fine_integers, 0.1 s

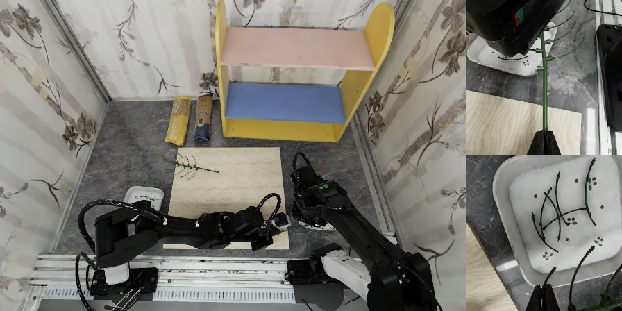R 159 -282 62, 13 -10 -99, -39 -92 5, 3. L 115 -176 59, 12 -79 -60, -99 -14 -2, 4. Camera -123 -50 894, 54 0 -84, -4 -100 -3
15874,-28228,6161,29965,-6000,2278,253,11458,-17640,5903,17919,-15746,9132,438

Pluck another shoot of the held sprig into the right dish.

22354,-28182,7855,30484,-5359,2634,0,11515,-17675,6016,17870,-15753,9158,0
